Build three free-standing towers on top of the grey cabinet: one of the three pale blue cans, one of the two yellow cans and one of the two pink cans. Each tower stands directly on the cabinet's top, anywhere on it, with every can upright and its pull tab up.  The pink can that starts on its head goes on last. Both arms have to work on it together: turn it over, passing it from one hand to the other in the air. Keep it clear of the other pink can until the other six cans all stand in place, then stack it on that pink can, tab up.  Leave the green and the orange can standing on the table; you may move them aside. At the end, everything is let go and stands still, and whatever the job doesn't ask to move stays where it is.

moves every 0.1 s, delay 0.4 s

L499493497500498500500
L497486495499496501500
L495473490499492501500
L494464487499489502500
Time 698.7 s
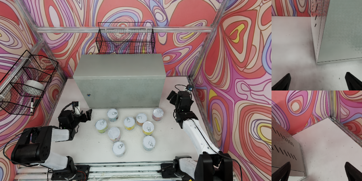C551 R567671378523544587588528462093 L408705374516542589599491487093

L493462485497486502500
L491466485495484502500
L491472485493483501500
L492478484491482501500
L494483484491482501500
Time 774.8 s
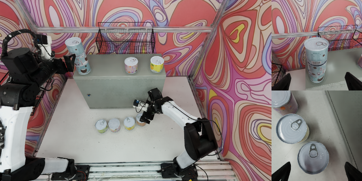C551 R508697358453586519533497594092 L420588373516516597599500484093

R501500498
hold
R500498502
R500498502
R499498503
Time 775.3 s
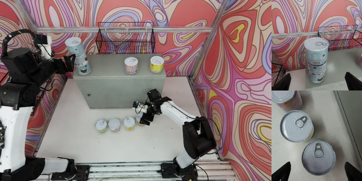C551 R508700355453587513531502595092 L420588373516516597599500484093

R499498503
R499498503
R500498503
R500498502
R500499502
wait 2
R495501503
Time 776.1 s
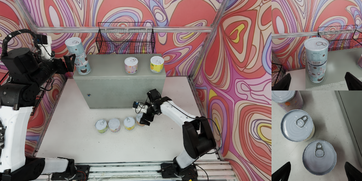C551 R508700355454588513531502595092 L420588373516516597599500484093

R491503505
R489507506
R491511505
R495516504
R498520503
R499518500
R501521496
R501519496
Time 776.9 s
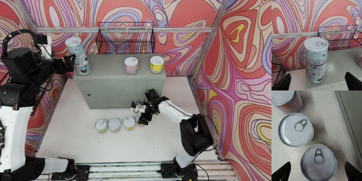C551 R505702357453587513530502595092 L420588373516516597599500484093

R501520496
R501517496
R501516496
R501515496
R502517495
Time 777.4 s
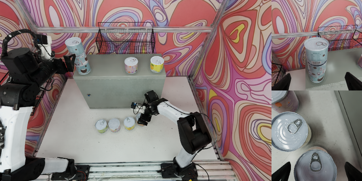C551 R504706358452587514530501595092 L420588373516516597599500484093

R502519494
R502518494
R502514494
R502510495
R502509494
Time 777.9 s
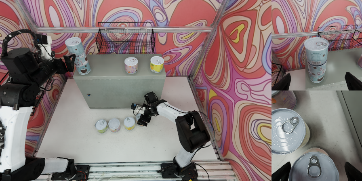C551 R504709358452587514530501595092 L420588373516516597599500484093

R502509494
R502509493
R502507494
R502504497
R502502500
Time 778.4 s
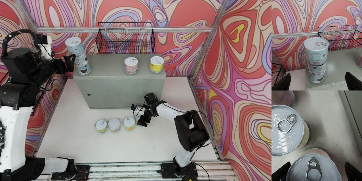C551 R504711358452587515530501595092 L420588373516516597599500484093

R502501501
R502501501
hold
hold
R501501500500500500465
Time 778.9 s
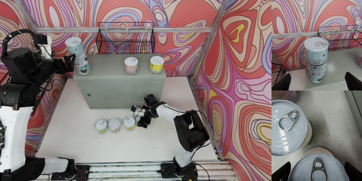C551 R504713357453587513531502595092 L420588373516516597599500484093

R501501500500500500465
R501501500500500500482
R501500500500500500485
R501501500500500500485
R501501500500500500485
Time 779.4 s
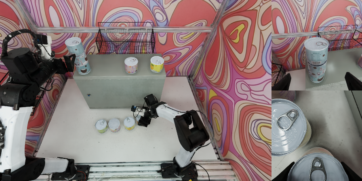C551 R505713357453587514531502595075 L420588373516516597599500484093

R500488500
R500476499
R512464499
R523452500
R533454503504499502490
R539460506506499504490
R534470503506497504490
R523487499504495505490
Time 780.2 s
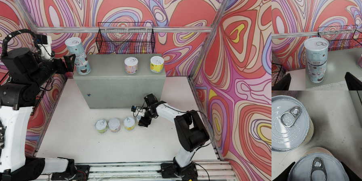C551 R507712355456589510531505595074 L420588373516516597599500484093

R513497496504494506490
R507502496503494506490
R500495499504494506490
R494493506506495507490
R492495507506496507490
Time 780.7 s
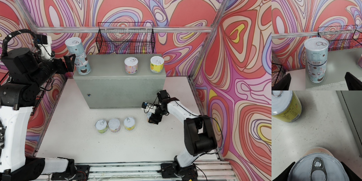C551 R524707357458590513536503593074 L420588373516516597599500484093

R491499505505497507490
R492499504503497506490
R492498506503498506490
R492497506503498506490
R493500504503498505490
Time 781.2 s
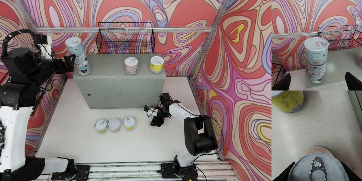C551 R526711355458590512532503595074 L420588373516516597599500484093

R494502502502498505490
R495503501501498504490
R497502500
R498502499
R498502499
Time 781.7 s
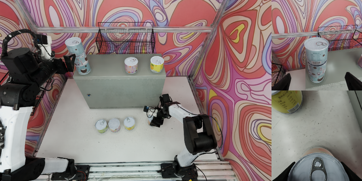C551 R525713356455588514532501595074 L420588373516516597599500484093

R498503499
R498502499
R498502499
R498502499
R499503499
R499502499
R499503499
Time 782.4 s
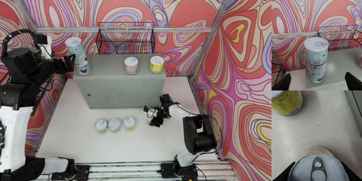C551 R524713356453587514531501595074 L420588373516516597599500484093

R499503499
R499503499
R499502499
R499502499499499500520
R499502499499499500520
R499502498499500500515
R499496499
R499494501
R500493501
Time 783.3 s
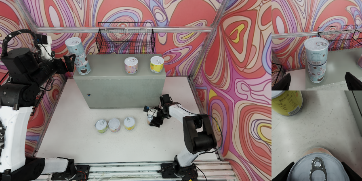C551 R524714356453587514531502595085 L420588373516516597599500484093

R502482501
R503471500
R504452500
R506439500502500502500
R491441495504503510500
R475450487504505518500
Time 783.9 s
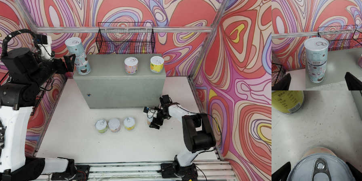C551 R524714355453587512530503595092 L420588373516516597599500484093

R462467482504507523500
R454478484505508526500
R454486491506508526500
R457486500509509525500
R461485507511509524500
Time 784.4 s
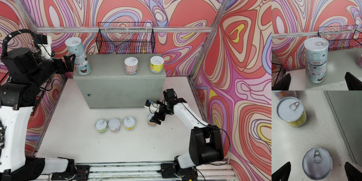C551 R522694355446581521534498594092 L420588373516516597599500484093

R464485509512509523500
R467484510513508522500
R468484511513508521500
R471484512514508519500
R473485514514509518500
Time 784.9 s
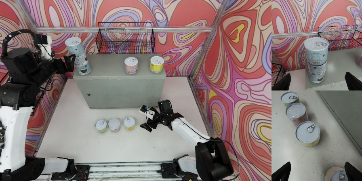C551 R508696347430565529541503591092 L420588373516516597599500484093

R475488515514509517500
R477490514513510516500
R480487515514510515500
R482483515514509515500
R486479516513508514500
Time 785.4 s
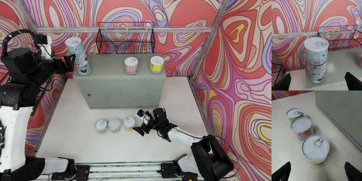C551 R497699345421549537545505589092 L420588373516516597599500484093

R489479514512508512500
R493478513510506510500
R496481511508505508500
R498483510507505506500
R499487508505504505500
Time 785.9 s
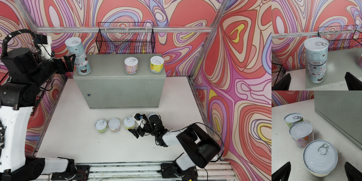C551 R491703345419538544549504587092 L420588373516516597599500484093

R499490507504504504500
R499491506504503503500
R499492505503503503500
R499494503502502502500
R499497502
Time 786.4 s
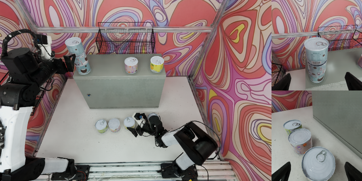C551 R489700347418531548551502586092 L420588373516516597599500484093

hold
hold
hold
hold
R496500501
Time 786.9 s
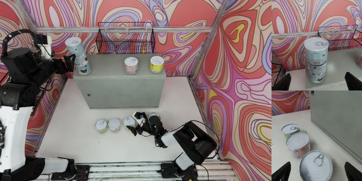C551 R489698348419528551554501584092 L420588373516516597599500484093

R491501503
R487501506
R485498509
R485494512
R485493512503501502500
R489501510503501502500
R492507509502500502500
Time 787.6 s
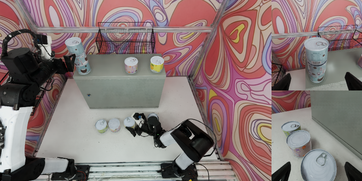C551 R487700348419531550553502585092 L420588373516516597599500484093

R495510507
R496507506503500503500
R496501506504500503500
R496496506504500503500
R497496505504500503500
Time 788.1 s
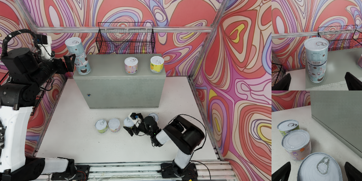C551 R484705350419532550553502585092 L420588373516516597599500484093

R497498504503500503500
R498503504502500502500
R498503503
R498503503
R498500503
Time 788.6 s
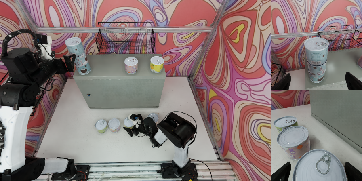C551 R483709350419530550553501585092 L420588373516516597599500484093

R499498503
R499496503
R499496503
R499497503
R499498502
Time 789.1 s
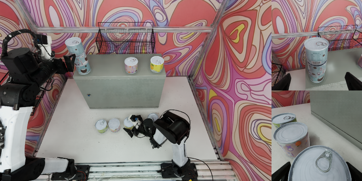C551 R483712350419530550553501585092 L420588373516516597599500484093

R499499502
R499499502
R499499502
R499498502
R499498501
hold
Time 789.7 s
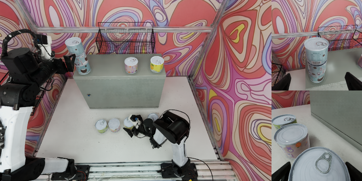C551 R483711351419529551553501585092 L420588373516516597599500484093

hold
hold
R500499500500500500466
R500499500500500500466
R500499500500500500482
R500500500500500500485
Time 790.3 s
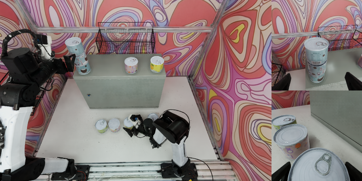C551 R482711351419528551553501585092 L420588373516516597599500484093

R500500500500500500485
R500499500500500500485
R500490500
R500481500
R500466500
R499452501
R499440502503500502490
